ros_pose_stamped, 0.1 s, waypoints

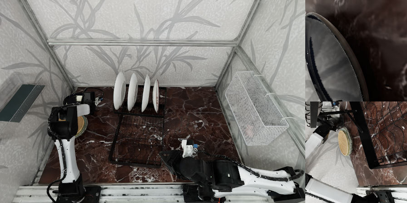R 104 -95 254, 56 67 -49, -32 -37 -87, 28. L 542 416 23, 55 54 -64, -45 -45 -77, 24. Camera -114 -41 887, 63 -2 -78, -1 -100 1
right_pose: {position: {x: 0.1044, y: -0.0953, z: 0.2542}, orientation: {x: -0.810, y: 0.297, z: -0.170, w: 0.476}}
right_gripper: {position: 0.0280}
left_pose: {position: {x: 0.5417, y: 0.4164, z: 0.0228}, orientation: {x: -0.836, y: 0.345, z: -0.167, w: 0.393}}
left_gripper: {position: 0.0238}

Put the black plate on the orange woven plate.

right_pose: {position: {x: 0.1046, y: -0.0956, z: 0.2532}, orientation: {x: -0.812, y: 0.295, z: -0.171, w: 0.473}}
right_gripper: {position: 0.0285}
left_pose: {position: {x: 0.5422, y: 0.4188, z: 0.0190}, orientation: {x: -0.834, y: 0.353, z: -0.168, w: 0.390}}
left_gripper: {position: 0.0044}
